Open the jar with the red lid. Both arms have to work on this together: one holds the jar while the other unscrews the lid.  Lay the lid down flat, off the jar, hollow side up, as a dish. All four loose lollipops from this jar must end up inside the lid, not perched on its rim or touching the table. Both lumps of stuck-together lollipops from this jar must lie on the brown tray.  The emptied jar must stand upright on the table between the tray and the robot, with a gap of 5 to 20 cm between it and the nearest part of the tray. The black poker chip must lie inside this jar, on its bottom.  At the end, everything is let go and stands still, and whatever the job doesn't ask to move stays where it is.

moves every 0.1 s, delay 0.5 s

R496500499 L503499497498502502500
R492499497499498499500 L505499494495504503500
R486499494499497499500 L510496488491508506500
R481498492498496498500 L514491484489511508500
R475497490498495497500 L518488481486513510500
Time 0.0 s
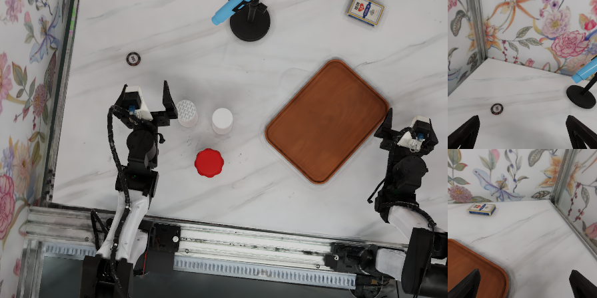C584 R620807305528524593596495472094 L455787319497521598599485507094

R473497488498495496500 L520492478483515512500
R471498486497495496500 L522499475479517513500
R472500486497496496500 L521504472477517514500
R473500486497497496500 L521505470476518515500
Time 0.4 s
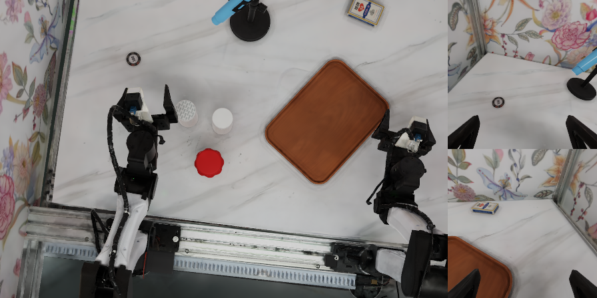C584 R617807305526525593597495475094 L456788316499527596599488505094

R475502486497497496500 L521505469477518515500
R477502486497498496500 L520505468477518514500
R478501487498498496500 L520507468477517514500
R479501487498498496500 L519510468476517514500
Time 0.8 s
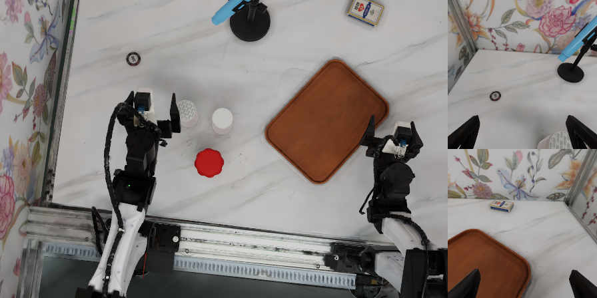C584 R607805302518524595598492483094 L461783311508540591600497493094

R480501487499499496500 L519510468477517514500
R481501487500499496500 L518511468478517514500
R481500488501499496500 L518512468478517514500
R482499489502499497500 L518513468478517514500
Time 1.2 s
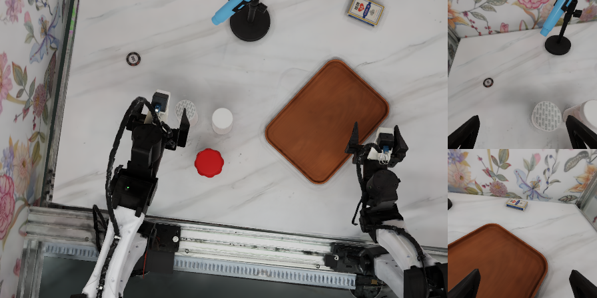C584 R596804298511525596599489491094 L467782304516559579597507476094

R483496489503500497500 L517513469479516514500
R482494490504500498500 L517513469479516513500
R482493491506500498500 L516512470479516513500
R483492491507500499500 L516512470479516513500
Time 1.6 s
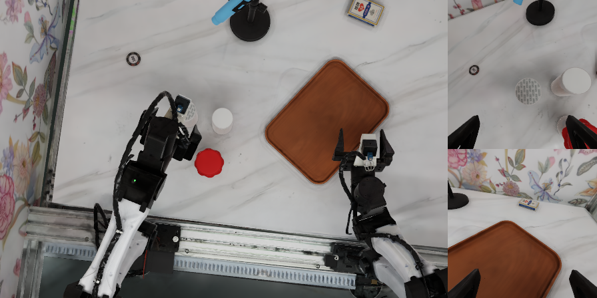C584 R587804294506525597599486498094 L474784296519577561590512458094

R484493492507501499500 L515511471480516512500
R491492494506502499500 L509507476485511509500
R493491496506502500500 L507505478487510508500
R494492496505502500500 L507503480488509507500
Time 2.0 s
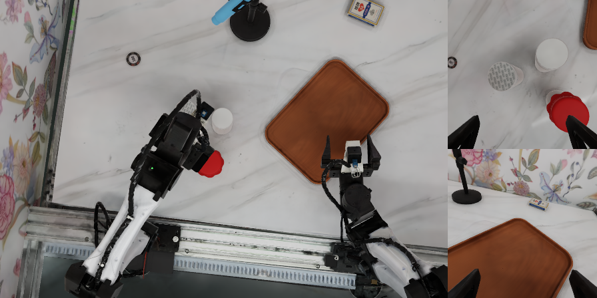C584 R579804291501524597598483503094 L481789289516590540580512441094

R493494496505501500500 L509503481488510507500
R496495497503502500500 L506501486490507505500
R498495498503502500500 L504501487491506505500
R498494498503502500500 L503499487492505504500
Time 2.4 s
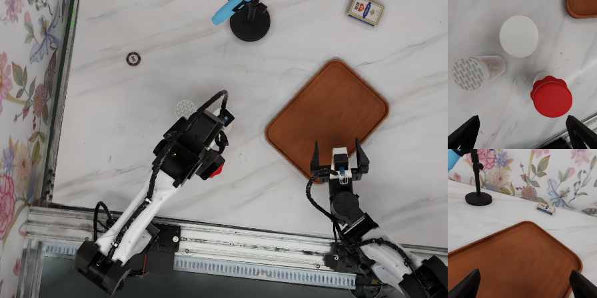C584 R572804288498520598598481506094 L486793282510597522569509428094

R496494498504501500500 L505500487492506504500
R496495498503501500500 L505500487492506504500
R495495498503501500500 L504500488492505504500
R494495497503501501500 L504500488493505504500
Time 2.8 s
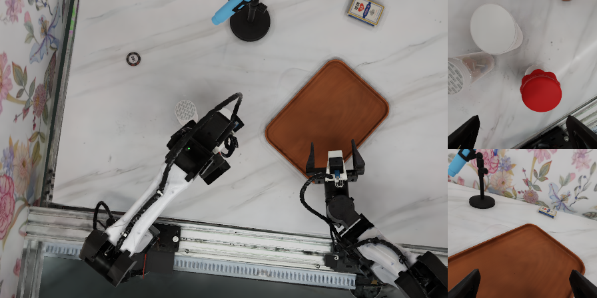C584 R569803287497518598598480506094 L489794279506599512563506423094

R495495498503501501500 L502499489494504503500
R498495499503501501500 L501498491495503502500
R501494501503502501500 L499497493496502502500
R501495501502502501500 L499497494497502501500
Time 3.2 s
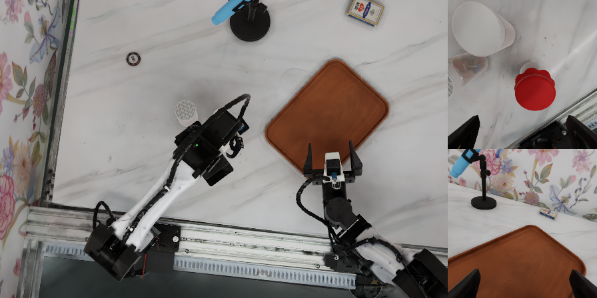C584 R568803286497516599598479507094 L491795277503600507559504420094

R502496500 L499498494497502501500
R501497500 L499498494497501501500
R501497500 L500498495497501501500
R500497500 L500498497
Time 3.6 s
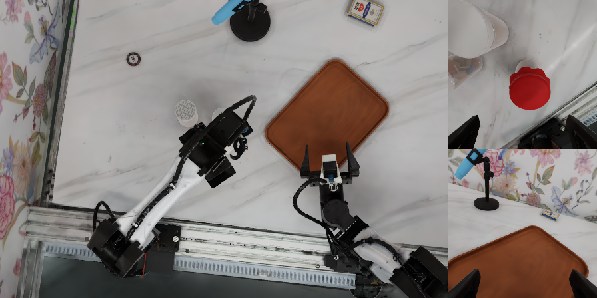C584 R566802286496515599597479507094 L492796276502600504557502418094

R500497501 L500500498
R499497501
R499498501
R499498501
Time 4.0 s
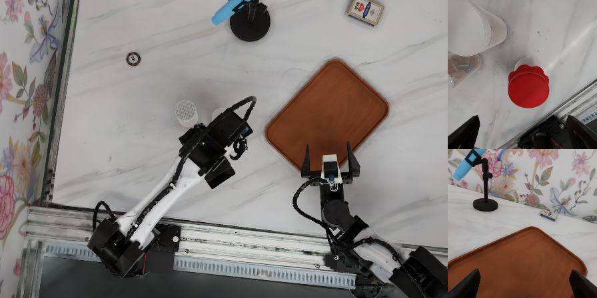C584 R566802286497514599598479506094 L492795275501600502557501418094

R499498501
R499498501
R499498501
hold
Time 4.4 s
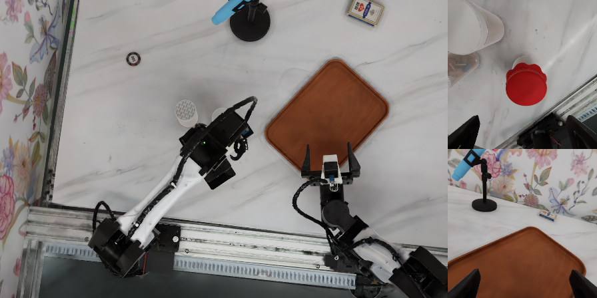C584 R567802286498514599598479505094 L492795274501600500556500417094

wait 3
L500507499501502500500
L500514498501505500500
L500525496500508500500
L500532496501510500500
L501531498502509499500
L503528501503507498500
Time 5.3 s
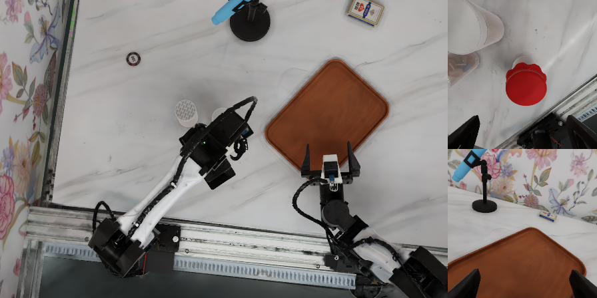C584 R566801286498514599598479505094 L492795274501600500556500417094

L504521504504504497500
L503517505504502497500
L502510504503501498500
L501505503
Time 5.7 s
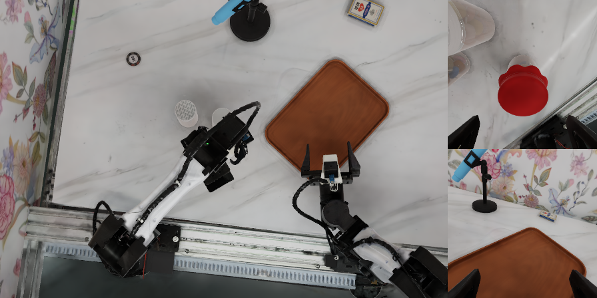C584 R566801286498514599598479505094 L491803272498600498550499413094

L501502502502501499460
L499502501501500500460
L498502500501500500460
L498502499500500500460
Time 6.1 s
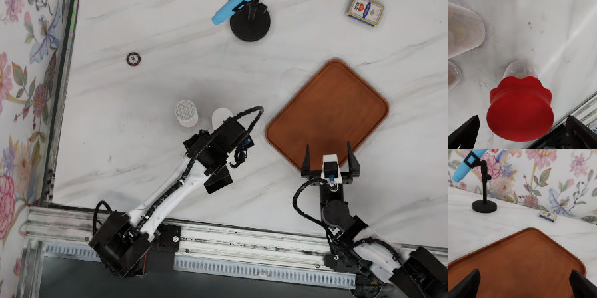C584 R566801286498514599598479505094 L491810272500600499546499411094

L498502499500500500460
L498502499500500501460
L499492499500499500490
L501483499
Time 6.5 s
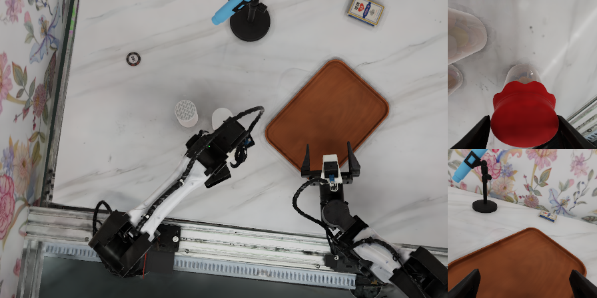C584 R566801286497514599598479505094 L492811273501600500546500411070

L509476501499494498490
L516470503498490496490
R493500494500498500500 L529469506498483492490
R486500489500497499500 L535475505496478491490
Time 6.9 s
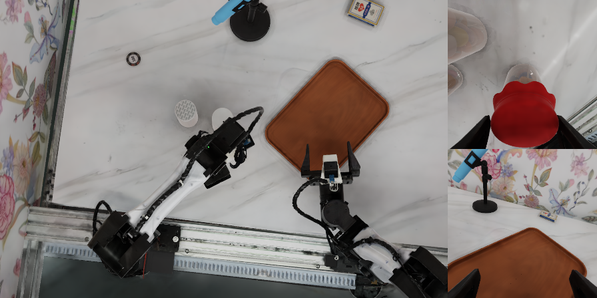C584 R566801286497514599598479505094 L492811273501600501546500411070

R476501480500494498500 L539479505494474490490
R473503475500494497500 L541479506493472489490
R483504482499498497500 L530482505495478491490
R484505482499499497500 L530483508495479490490
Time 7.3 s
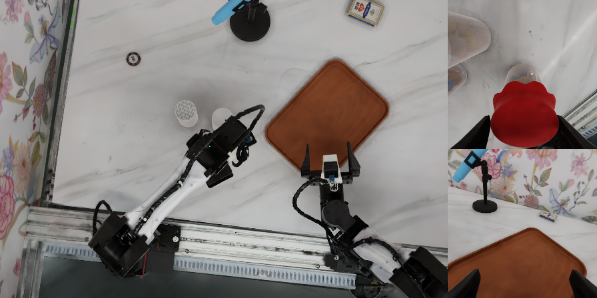C584 R566801286497514599598479506094 L494805274503600501549500413070

R481506481499499496500 L532483511495478490490
R483507482499499496500 L530484512496481491490
R480510483499498495500 L532484516496480490490
R480510484499499495500 L531484517496480489490
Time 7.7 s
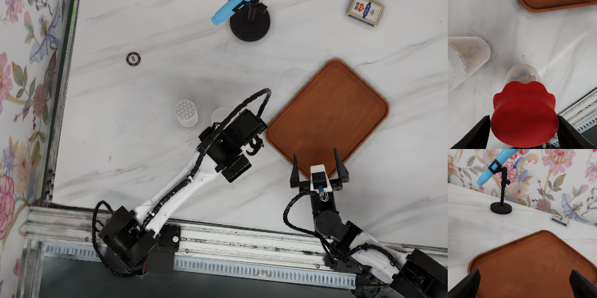C584 R556800279486512598596479516094 L505801276511599499566492425070

R481510486499499496500 L529485517497483490490
R481509490500499497500 L527486519498484490490
R485510495501500496500 L525487518498485491490
R488510497501500496500 L523487517498487491490
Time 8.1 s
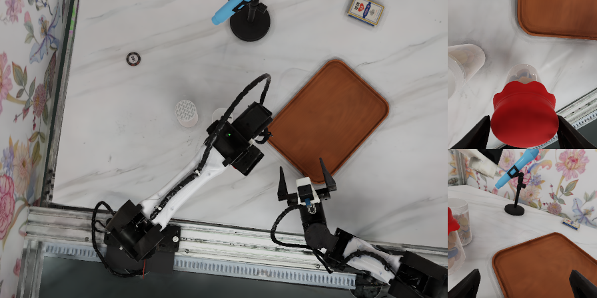C584 R548800273480512597595478522094 L512798278517599497578485439070

R490507502502501497500 L519488515499489492490
R494505506502502498500 L516488514499491493490
R495507508502502498500 L513488513500492494490
R497507508502502498500 L513488513500493494490
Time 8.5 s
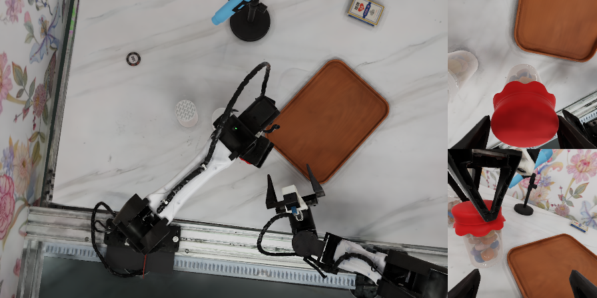C584 R540802269476512596593474526094 L518797282523597497585478451070

R498506508502502498500 L510489511501495494490
R499506509502501498500 L509490510501496495490
R498506508502501498500 L508490510501497495490
R499507508501501497500 L507490510501497496490
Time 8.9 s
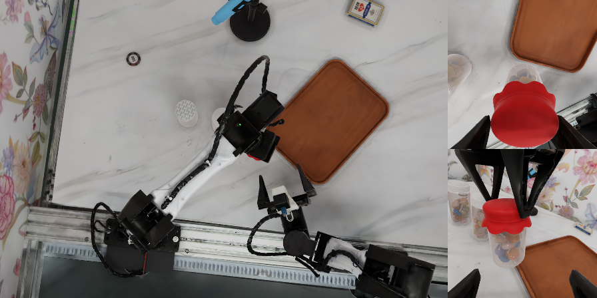C584 R536804269475512596592472527094 L522796284527596497587474459070

R499505505 L507490510501497496490
R500504503 L507490509501497496490
R502505501 L505492507501498496490
R502506501 L503495504
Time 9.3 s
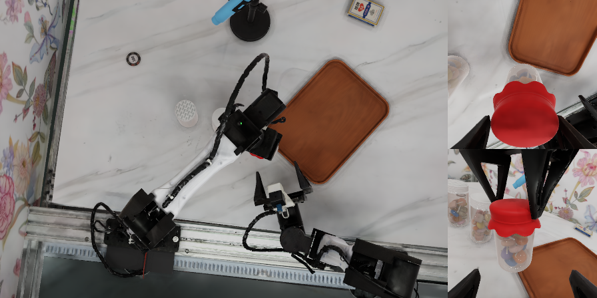C584 R534805272476510597592471526094 L523796284528596497588473461070

R502507501 L502498502
R503507501 L502498501
R502506501 L501499501
R502504500
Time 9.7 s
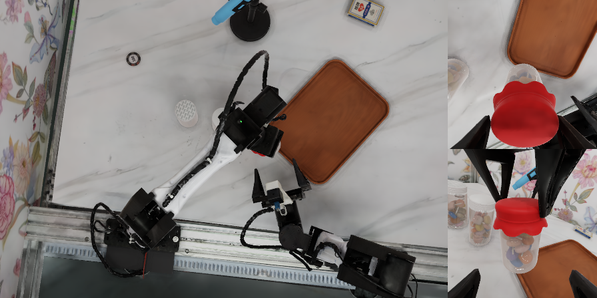C584 R533805273477509597592470525094 L524794286530595498588472463070

R502503500
R501502500
R501502500
R501502499
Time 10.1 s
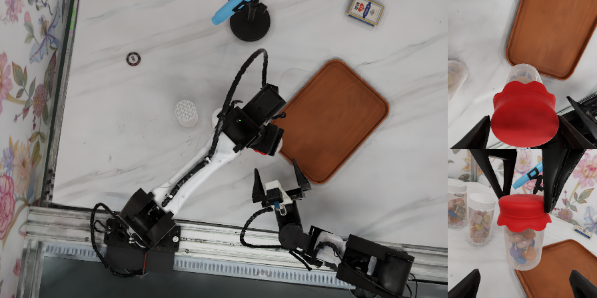C584 R533806273477509597592469525094 L525794287532595499588470463070

R501502499
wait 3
R499501509
R497500519
R494499528
R489495530
R486494526501497502500
R488496517501497501500
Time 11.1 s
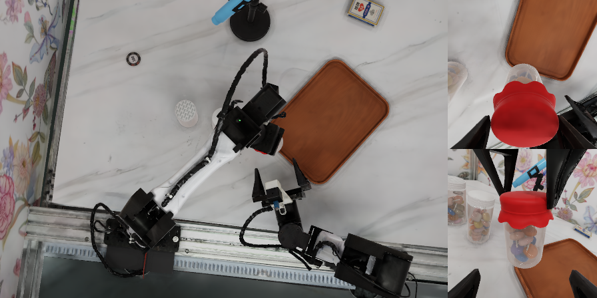C584 R534806273477510597592468525094 L525794287532595499588470463070

R490497513501497501500
R491497512501497501500
R491495513
R492494511
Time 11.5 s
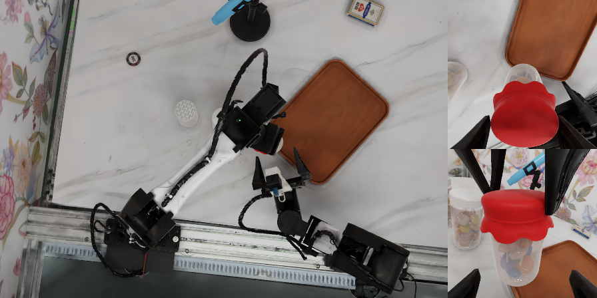C584 R534807282480510597592468523094 L525794287532595499588470463070

R492494507
R494494504
R495495503501499502460
R496494503501500502460
